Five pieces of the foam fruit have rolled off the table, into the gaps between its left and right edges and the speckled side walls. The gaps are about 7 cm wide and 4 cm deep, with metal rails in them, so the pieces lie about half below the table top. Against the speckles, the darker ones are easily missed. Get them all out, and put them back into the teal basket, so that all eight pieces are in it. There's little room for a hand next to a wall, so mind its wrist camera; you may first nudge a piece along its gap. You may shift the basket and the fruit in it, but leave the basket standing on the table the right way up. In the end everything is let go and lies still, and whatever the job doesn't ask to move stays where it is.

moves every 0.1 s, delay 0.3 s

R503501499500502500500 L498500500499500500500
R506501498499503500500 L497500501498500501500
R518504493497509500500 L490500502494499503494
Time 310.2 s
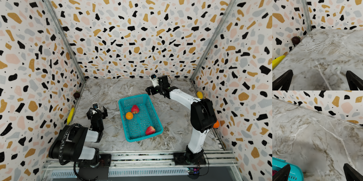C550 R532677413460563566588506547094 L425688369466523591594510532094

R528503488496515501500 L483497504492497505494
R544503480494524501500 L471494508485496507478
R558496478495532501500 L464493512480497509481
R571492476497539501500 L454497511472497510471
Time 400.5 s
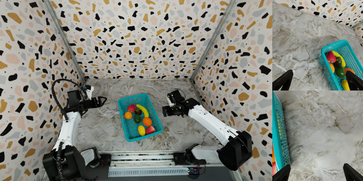C550 R564680359495591540598498517093 L440661370548554569584450480094

R494487509508495505500
R494488508507496505500
R494488508507497505500
R494488508507497505500
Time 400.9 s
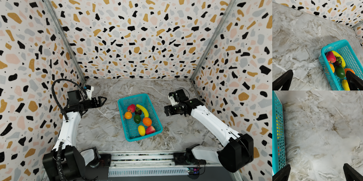C550 R565679360493591542597498523093 L440661370548554569584450480094

R494488508507497505500
R496489507506498505500
R497493505504499503500
R498497503
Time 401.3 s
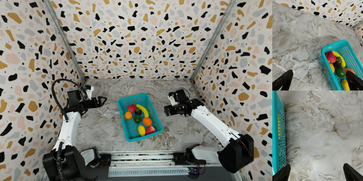C550 R564678361490589544597499524093 L440661370548554569584450480094

hold
hold
hold
hold
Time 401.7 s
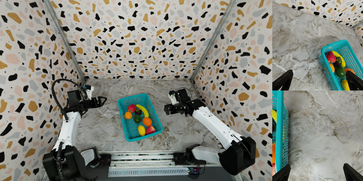C550 R564676362488587547597500525093 L440661370548554569584450480094

hold
hold
hold
hold
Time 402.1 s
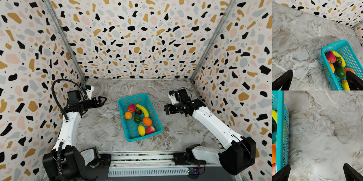C550 R563676363488587548597500525093 L440661370548554569584450480094

hold
hold
hold
hold
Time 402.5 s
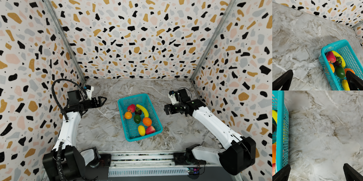C550 R563676363488587548597500525093 L440661370548554569584450480094

hold
hold
hold
hold
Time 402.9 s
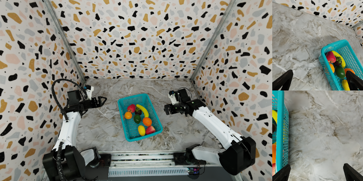C550 R563676363488587548597500525093 L440661370548554569584450480094

done
